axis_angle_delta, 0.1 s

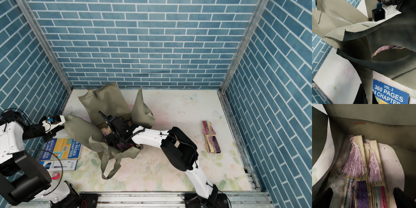R 316 162 64, 40 50 -77, 68 -72 -12, 90. L 282 364 218, 57 -59 -57, -82 -42 -38, 5. Camera -132 -58 880, 64 -1 -77, -1 -100 1

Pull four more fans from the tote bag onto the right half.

right position: 0.2 -0.1 -3.3; rotation: 0.18 0.97 0.15 1.1; gripper: 9.2
left position: 0.0 0.0 0.0; gripper: 0.3
